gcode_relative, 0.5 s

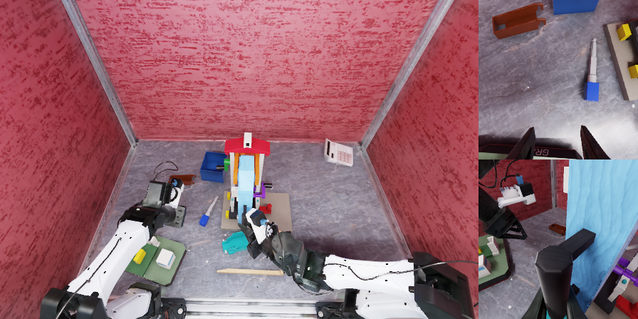R 207 23 201, 70 67 -24, 69 -72 1, 18. L 279 254 130, 52 -12 -85, -21 -98 1, 47. Camera -122 37 898, 65 1 -76, 2 -100 1

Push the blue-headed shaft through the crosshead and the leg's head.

T1 G91 G1 X0.4 Y0.3 Z-0.6 A0.0 B0.1 C-0.1 S0.0
T2 G91 G1 X-5.5 Y-31.5 Z-39.4 A0.1 B-0.9 C-4.6 S46.8
